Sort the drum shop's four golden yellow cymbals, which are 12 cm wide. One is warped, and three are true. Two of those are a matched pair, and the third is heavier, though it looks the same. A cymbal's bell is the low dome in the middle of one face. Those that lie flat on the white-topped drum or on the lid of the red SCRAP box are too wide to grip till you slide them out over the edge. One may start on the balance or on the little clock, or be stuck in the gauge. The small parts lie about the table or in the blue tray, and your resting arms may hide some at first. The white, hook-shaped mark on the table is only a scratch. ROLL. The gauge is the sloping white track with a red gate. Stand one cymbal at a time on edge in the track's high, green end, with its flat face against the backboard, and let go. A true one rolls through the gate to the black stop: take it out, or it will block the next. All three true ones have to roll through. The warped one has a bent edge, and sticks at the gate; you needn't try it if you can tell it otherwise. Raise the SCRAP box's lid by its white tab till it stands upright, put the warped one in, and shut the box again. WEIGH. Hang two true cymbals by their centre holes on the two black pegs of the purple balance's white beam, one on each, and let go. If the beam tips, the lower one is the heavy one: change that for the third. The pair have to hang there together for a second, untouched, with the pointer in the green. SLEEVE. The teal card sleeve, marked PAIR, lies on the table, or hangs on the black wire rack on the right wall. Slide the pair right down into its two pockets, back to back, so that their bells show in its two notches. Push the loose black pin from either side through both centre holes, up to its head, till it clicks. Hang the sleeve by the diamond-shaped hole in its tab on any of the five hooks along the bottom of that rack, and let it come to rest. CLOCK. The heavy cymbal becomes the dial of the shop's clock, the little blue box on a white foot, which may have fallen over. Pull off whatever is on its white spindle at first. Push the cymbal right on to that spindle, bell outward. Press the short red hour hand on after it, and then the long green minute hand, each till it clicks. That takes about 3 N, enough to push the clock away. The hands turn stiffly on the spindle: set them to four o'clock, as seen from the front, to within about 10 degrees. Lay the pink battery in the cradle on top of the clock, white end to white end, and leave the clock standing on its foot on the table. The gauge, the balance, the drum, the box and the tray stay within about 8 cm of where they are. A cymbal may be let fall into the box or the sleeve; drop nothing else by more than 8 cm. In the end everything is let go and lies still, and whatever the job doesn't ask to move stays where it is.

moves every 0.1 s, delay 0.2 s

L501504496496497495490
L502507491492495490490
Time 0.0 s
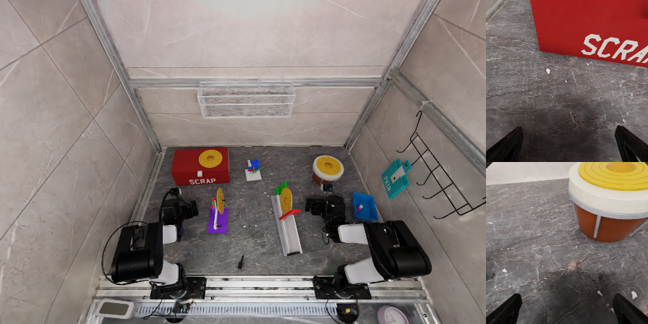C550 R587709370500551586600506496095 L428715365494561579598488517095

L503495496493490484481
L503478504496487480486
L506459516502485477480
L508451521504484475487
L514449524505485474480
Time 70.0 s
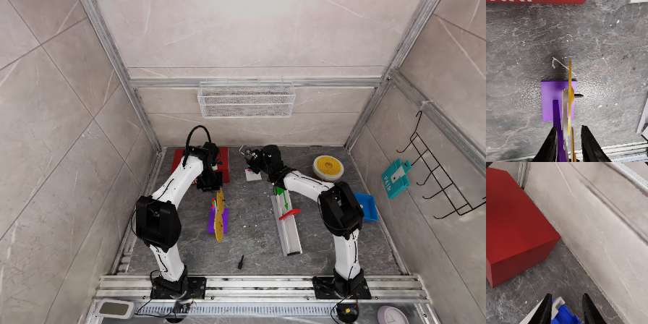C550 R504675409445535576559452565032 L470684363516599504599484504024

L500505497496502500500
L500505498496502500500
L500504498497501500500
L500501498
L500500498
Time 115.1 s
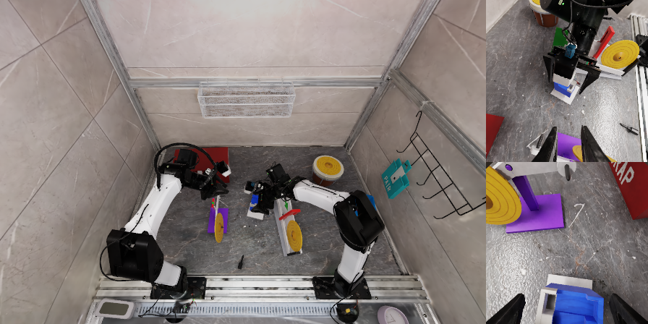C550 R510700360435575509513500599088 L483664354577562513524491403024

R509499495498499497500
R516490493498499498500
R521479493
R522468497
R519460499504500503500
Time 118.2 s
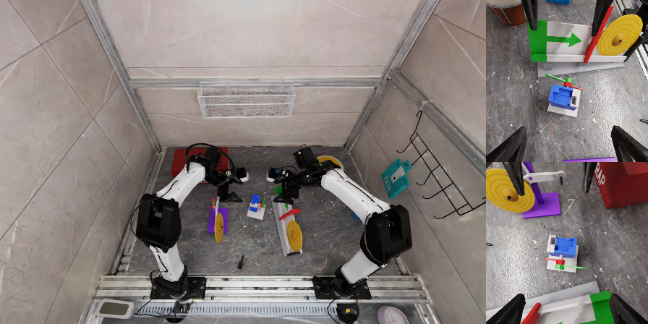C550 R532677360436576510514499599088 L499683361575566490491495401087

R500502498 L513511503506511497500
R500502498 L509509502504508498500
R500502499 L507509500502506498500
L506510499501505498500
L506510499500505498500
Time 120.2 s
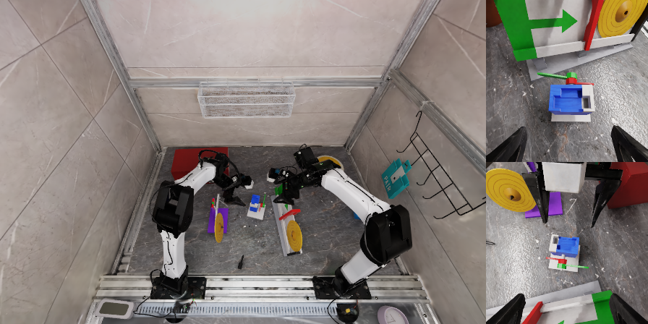C550 R532677359436576509513500599088 L503695363574565482475501403087

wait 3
R506501498499502498500 L502501502
R512501496498503497500 L504502504501499500500
R520496497499505497500 L509505503
R526491499501506497500 L514507502
R520490499502505498500 L516511500501498499500
R512490498503503498500 L516516498
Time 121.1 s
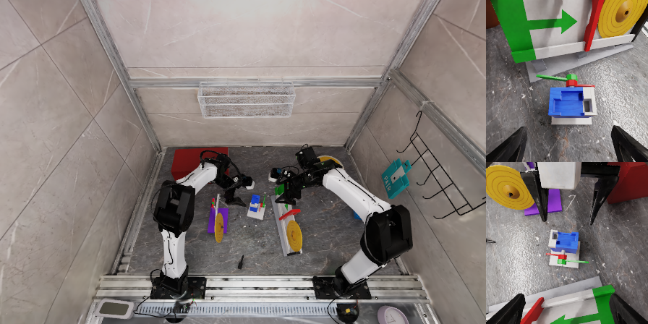C550 R536678359437577509517502598088 L505695363574565482474503403087

R505495496502501498500 L515517497
R504497497 L515516498499498500500
R503497497 L513514499
R503497497502500498500 L510512499499498501500
R503497498502500498500 L505509499
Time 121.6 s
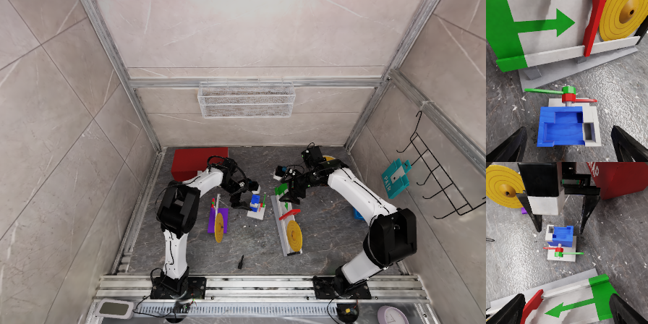C550 R539676359437577511520502598088 L512701360574564480473502404087

R502498499 L503507500
L500505501
L499505501
L499504501
L499504501
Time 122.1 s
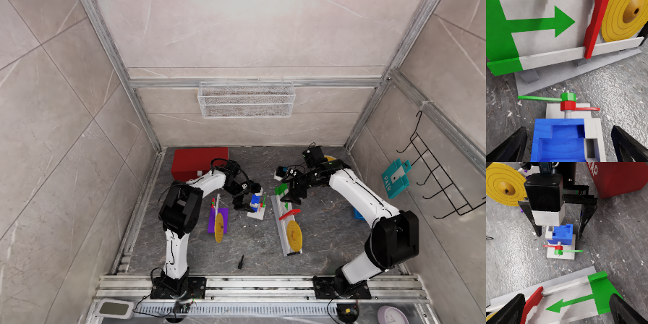C550 R540675359438578513520500598088 L513702359574564480474501404087

L499503501499499502460
L499503501499499502460
L499503500499499502460
L499503501500499502460
L499503501499499502460
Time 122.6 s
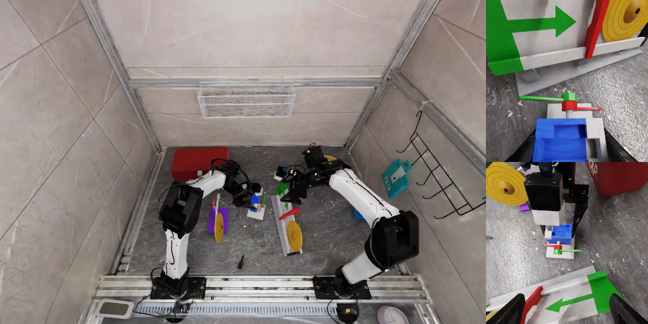C550 R540675359439578513520499598088 L513702360575564481474501403056

L499503500499499502460
L499503500
L499503501
L499503501
L499503501
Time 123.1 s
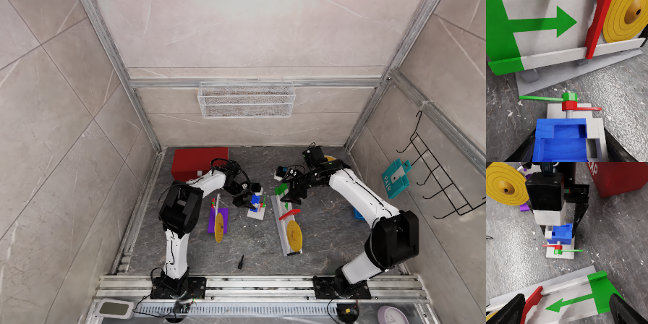C550 R540675359439578513520499598088 L513702360575564481475500403056

L499503501
L499503501
L499503500
L498503500
L497500497498500502490
L496497494496500502490
L496488493496500502490
L495481494497500502490
L495476494497500501490
L497475494
L500473496
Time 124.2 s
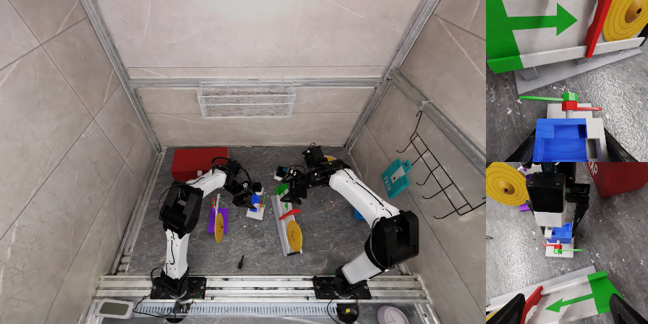C550 R540675359439578513520499598088 L512702359571567480475497403056

L502470498501500495490
L503468500502501494490
L505466501504501492490
L506464502505501491490
L507462503505501490490
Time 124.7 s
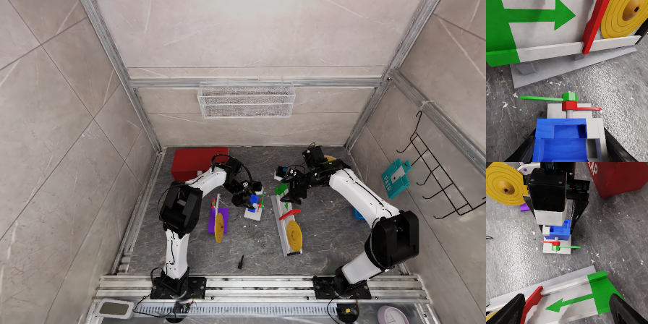C550 R540675359439578513520499598088 L511701359568570479476494403056

L508461503505501490490
L508462503506501490490
L507464502505501490490
L507465501505502490490
L507465501505502490490
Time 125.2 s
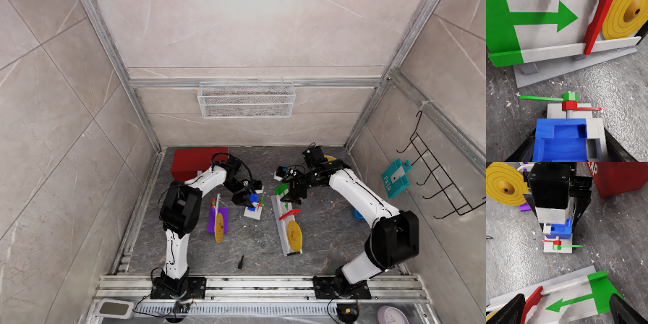C550 R540675359439578513520499598088 L511700360568570479477494403056

L507465501505502490490
L507467500505502490490
L506473499504502491490
L505482499502502492490
L503493499500501495490
